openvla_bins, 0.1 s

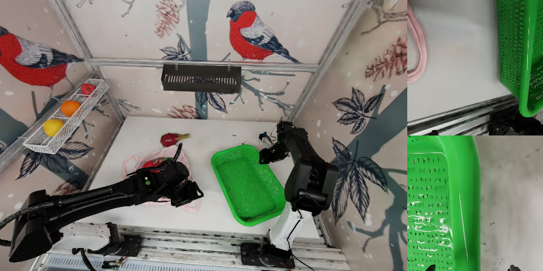R 313 128 816, -17 54 83, 94 -17 30, 51. L -33 250 654, 60 43 68, 79 -48 -38, 56. Camera 814, 0 -64 -77

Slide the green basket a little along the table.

127 131 131 126 127 128 140 128 128 128 128 128 128 158
